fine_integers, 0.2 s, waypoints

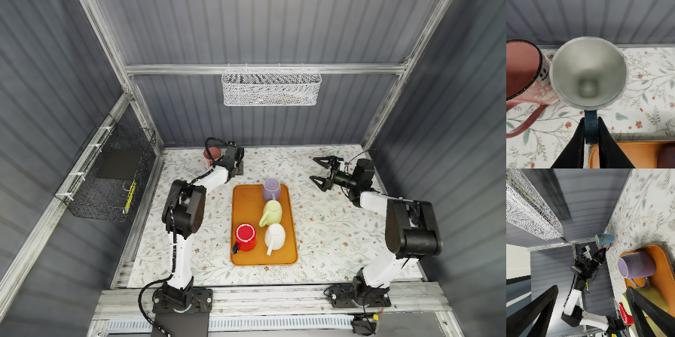R 427 -197 206, 56 82 -12, -19 -2 -98, 91. L 539 145 99, 69 0 -72, -1 -100 0, 14. Camera -124 61 901, 63 -1 -78, -2 -100 -1
42705,-19666,20633,-15887,6229,-3380,9080,53875,14548,9918,29131,-112,11714,1359

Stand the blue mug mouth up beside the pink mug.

42704,-19666,20629,-15887,6230,-3379,9080,54244,14533,7622,29139,-93,11604,0
